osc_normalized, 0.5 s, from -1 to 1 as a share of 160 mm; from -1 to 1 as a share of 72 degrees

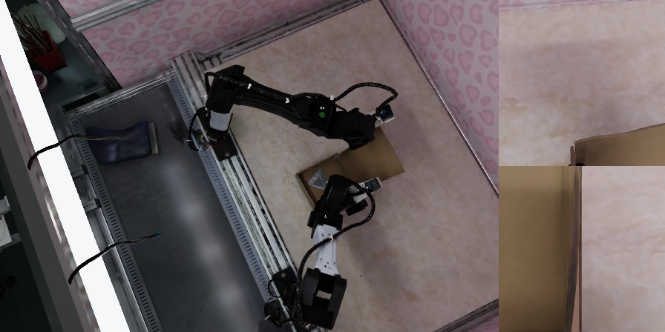R 335 -87 114, 88 3 -48, 1 -100 -3, 1. L 393 54 225, 75 -15 -65, -14 -99 6, 0. Camera -79 -133 1386, 9 20 -98, 91 -42 0

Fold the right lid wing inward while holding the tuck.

[-0.002, 0.018, 0.004, -0.023, -0.003, -0.038, 1.00, -0.002, -0.015, 0.003, 0.028, 0.000, 0.035, 1.00]
